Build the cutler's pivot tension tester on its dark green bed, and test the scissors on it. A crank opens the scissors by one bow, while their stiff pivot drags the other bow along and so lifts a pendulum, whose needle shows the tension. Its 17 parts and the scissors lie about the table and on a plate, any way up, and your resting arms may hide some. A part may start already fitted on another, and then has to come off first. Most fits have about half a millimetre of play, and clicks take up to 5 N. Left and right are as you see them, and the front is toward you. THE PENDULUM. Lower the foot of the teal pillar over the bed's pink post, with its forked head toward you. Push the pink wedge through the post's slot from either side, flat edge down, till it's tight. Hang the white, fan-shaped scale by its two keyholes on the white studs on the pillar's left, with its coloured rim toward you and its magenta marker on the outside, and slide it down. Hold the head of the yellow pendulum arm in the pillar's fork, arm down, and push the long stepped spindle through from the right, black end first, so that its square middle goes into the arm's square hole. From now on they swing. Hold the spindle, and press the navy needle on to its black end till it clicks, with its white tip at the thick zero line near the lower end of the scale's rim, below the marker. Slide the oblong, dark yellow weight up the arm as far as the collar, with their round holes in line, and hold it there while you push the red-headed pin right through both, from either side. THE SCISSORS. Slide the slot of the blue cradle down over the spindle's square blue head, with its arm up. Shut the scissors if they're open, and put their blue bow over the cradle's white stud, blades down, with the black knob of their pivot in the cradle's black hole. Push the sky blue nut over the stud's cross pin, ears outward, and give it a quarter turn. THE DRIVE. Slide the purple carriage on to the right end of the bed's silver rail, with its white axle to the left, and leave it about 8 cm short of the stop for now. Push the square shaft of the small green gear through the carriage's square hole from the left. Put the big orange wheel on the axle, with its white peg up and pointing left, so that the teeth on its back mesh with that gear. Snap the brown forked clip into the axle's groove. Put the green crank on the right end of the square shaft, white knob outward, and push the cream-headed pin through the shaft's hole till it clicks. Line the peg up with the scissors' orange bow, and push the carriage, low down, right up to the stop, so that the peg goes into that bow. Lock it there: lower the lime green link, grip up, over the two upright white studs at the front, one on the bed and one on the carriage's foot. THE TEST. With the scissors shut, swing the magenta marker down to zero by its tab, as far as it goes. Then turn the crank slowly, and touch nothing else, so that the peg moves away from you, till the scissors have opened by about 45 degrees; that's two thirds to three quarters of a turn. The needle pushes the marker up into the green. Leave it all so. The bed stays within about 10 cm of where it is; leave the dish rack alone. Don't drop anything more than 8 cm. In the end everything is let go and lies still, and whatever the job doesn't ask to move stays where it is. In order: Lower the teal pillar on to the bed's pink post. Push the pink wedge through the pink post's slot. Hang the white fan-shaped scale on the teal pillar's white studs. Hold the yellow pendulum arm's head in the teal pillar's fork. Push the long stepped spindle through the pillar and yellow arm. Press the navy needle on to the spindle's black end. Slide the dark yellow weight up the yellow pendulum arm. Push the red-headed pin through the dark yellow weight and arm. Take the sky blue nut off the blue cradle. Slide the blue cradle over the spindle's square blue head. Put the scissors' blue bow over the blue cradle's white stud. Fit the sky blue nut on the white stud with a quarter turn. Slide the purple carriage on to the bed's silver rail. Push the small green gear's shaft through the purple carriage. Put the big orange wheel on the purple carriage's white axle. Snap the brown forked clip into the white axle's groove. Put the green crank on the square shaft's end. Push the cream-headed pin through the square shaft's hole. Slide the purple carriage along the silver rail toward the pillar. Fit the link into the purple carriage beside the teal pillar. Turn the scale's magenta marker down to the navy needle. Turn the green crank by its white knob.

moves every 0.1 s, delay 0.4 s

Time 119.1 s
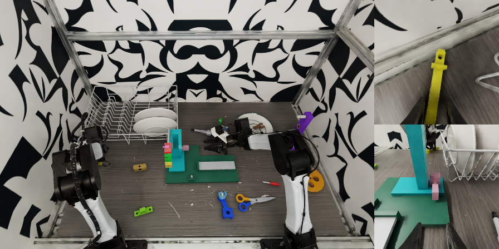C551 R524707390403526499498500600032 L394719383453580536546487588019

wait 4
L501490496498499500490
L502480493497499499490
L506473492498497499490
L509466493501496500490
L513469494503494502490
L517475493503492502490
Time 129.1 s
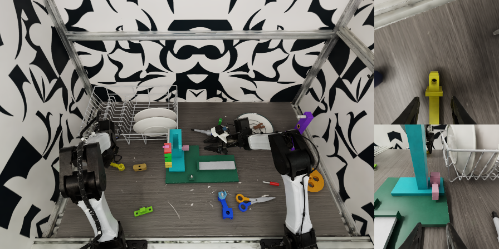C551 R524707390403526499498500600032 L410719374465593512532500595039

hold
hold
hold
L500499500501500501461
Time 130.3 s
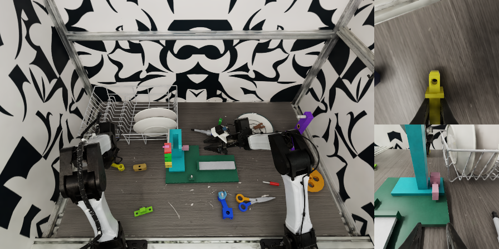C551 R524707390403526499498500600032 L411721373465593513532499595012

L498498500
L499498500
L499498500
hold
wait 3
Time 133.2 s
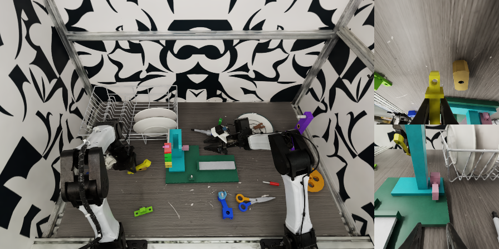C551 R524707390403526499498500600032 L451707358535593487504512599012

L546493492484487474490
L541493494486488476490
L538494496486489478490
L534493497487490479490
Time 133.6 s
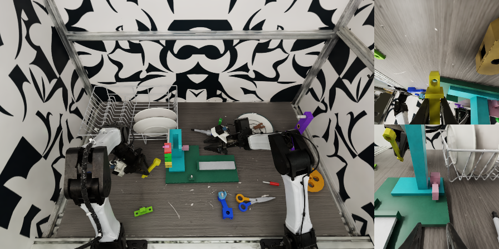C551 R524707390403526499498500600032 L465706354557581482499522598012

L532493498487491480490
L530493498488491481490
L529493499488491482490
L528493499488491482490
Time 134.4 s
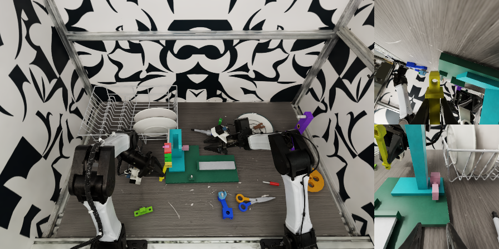C551 R524707390403526499498500600032 L481704352578560482496534594012

L526489502488492481490
L524489501488493482490
L523490498488494483490
L517490497490496486490
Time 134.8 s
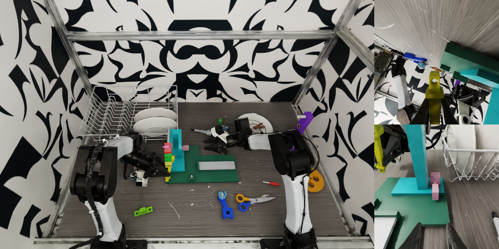C551 R524707390403526499498500600032 L487703352584551484495538592012

L512490498491497488490
L508489501493497490490
L507489500493497490490
L507490499493498491490
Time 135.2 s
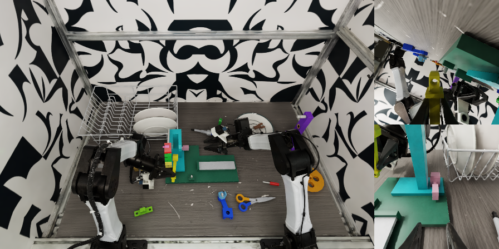C551 R524707390403526499498500600032 L492703351589543485494544590012

L506490498493498491490
L506491498494499492490
L505493498495499493490
L503496498496500495490
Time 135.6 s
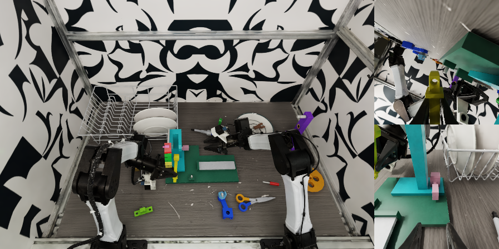C551 R524707390403526499498500600032 L494703352590541486494545589012

L502499498497500497490
hold
hold
hold
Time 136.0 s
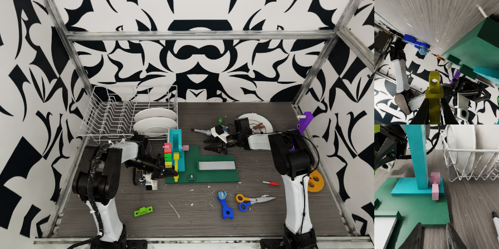C551 R524707390403526499498500600032 L495701352592535485495548588012

hold
hold
hold
hold
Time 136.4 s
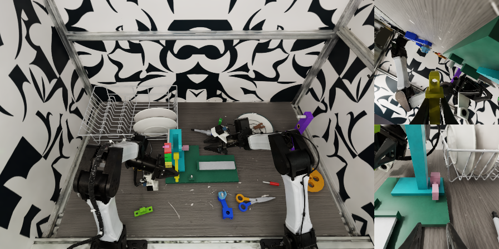C551 R524707390403526499498500600032 L495700351593533485497550586012

L500500502
L499498503501499500490
L499496505
L499494506
L499494506
L499494506
L499495506
L499495506
L500496505
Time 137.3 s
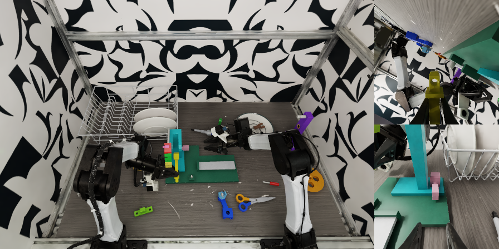C551 R524707390403526499498500600032 L495700351593533484497551586012

L500497503
L500498502
L500498501
L500498501
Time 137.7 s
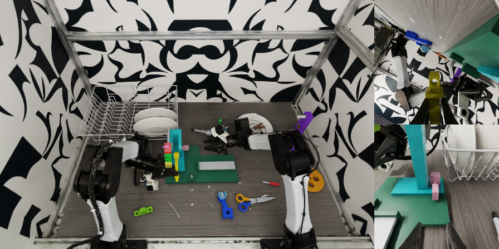C551 R524707390403526499498500600032 L495700352593533485497551586012

L500498501
L500498501
hold
hold
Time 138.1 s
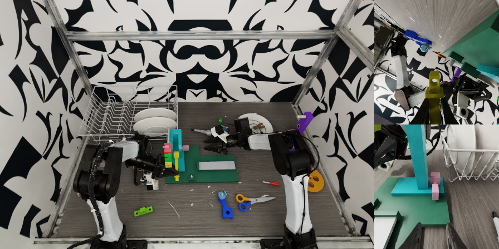C551 R524707390403526499498500600032 L495700352593533485496551586012

hold
hold
hold
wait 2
L500498502501500499490
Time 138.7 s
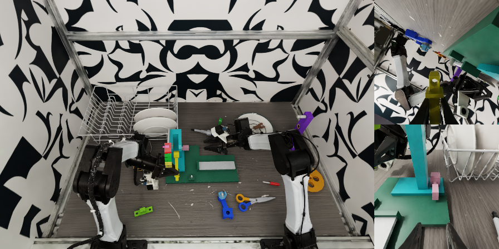C551 R524707390403526499498500600032 L495699352593533485496550586012

L500496503
L499495503
L498496502
L498496501
L499496501501500498490
L500497501
L501498500
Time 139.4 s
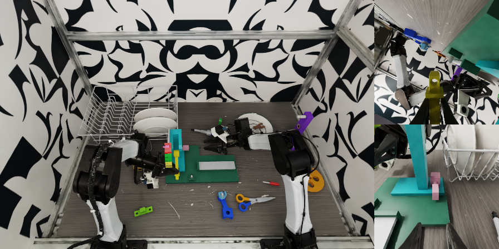C551 R524707390403526499498500600032 L495698353593533485496550587012

L501498500
L502498500
L502498500
L501498500
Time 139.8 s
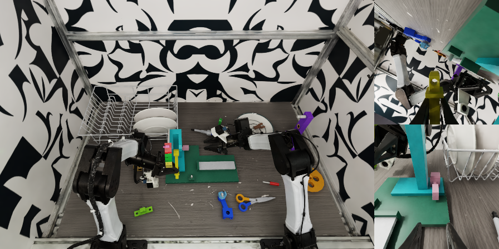C551 R524707390403526499498500600032 L495698354593532486496549587012

hold
L499498500
L500498499
hold
L499497500
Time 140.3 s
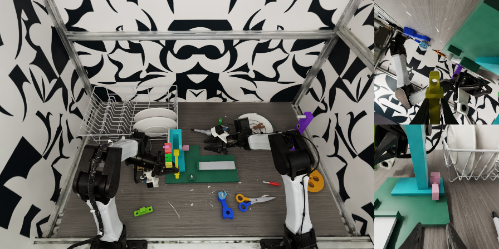C551 R524707390403526499498500600032 L495698354594532486496549587012

L499496501499500501490
L499494502
L499492503
L499493503
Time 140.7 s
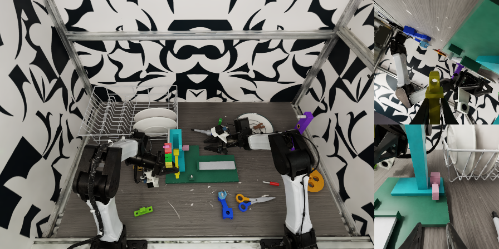C551 R524707390403526499498500600032 L495697354594532486497549587012

L499492503
L499492503
L499493502
L499493503
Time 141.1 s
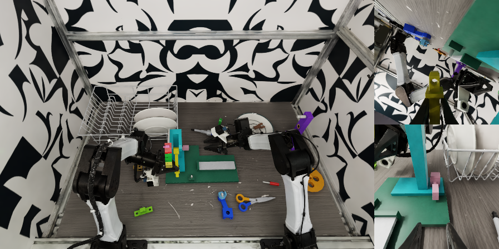C551 R524707390403526499498500600032 L495696355594531486497549587012

L499493502
L499493502
L499496501
L499498500
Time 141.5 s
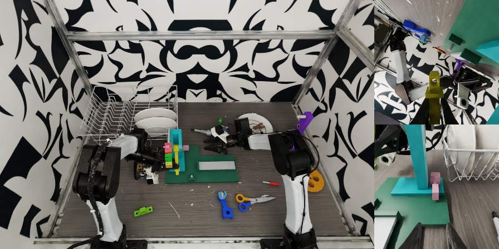C551 R524707390403526499498500600032 L495693356594531486496549587012

hold
hold
hold
R511501509500504498500
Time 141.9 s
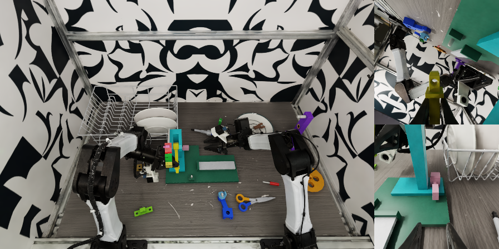C551 R524707390403526499498500600032 L495691357594531486496550587012

R522503517500508496500
R532503526499512495508
R542501535500515494508
R544499538501516494508
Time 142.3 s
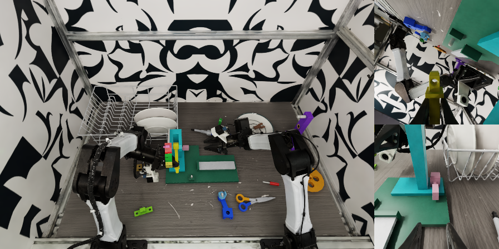C551 R524707390403526499498500600032 L495691357594531486496550587012

R543497538502516494500
R538501534502514494505
R535503531502513494500
R530506526502511495500
